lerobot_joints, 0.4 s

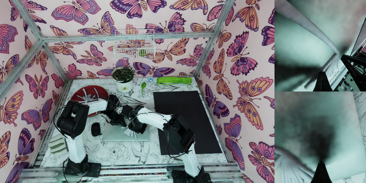R joints 53 120 89 -59 2 76, 239 9 27, 0 -1 -100, -39 -92 1, 0. L joints -18 111 65 -47 41 -9, 271 98 30, -24 -63 -74, -4 -76 65, 0. Camera -102 -29 881, 62 6 -78, 8 -100 -2
{"right_j1.pos": 52.9, "right_j2.pos": 120.5, "right_j3.pos": 89.2, "right_j4.pos": -59.1, "right_j5.pos": 1.5, "right_j6.pos": 76.1, "right_grip.pos": 0, "left_j1.pos": -18.2, "left_j2.pos": 111.4, "left_j3.pos": 65.3, "left_j4.pos": -46.7, "left_j5.pos": 41.5, "left_j6.pos": -9.4, "left_grip.pos": 0}

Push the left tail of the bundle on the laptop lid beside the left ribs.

{"right_j1.pos": 51.8, "right_j2.pos": 116.6, "right_j3.pos": 90.8, "right_j4.pos": -63.9, "right_j5.pos": 0.9, "right_j6.pos": 74.2, "right_grip.pos": 1, "left_j1.pos": -18.7, "left_j2.pos": 112.4, "left_j3.pos": 64.9, "left_j4.pos": -46.8, "left_j5.pos": 38.4, "left_j6.pos": -9.6, "left_grip.pos": 0}
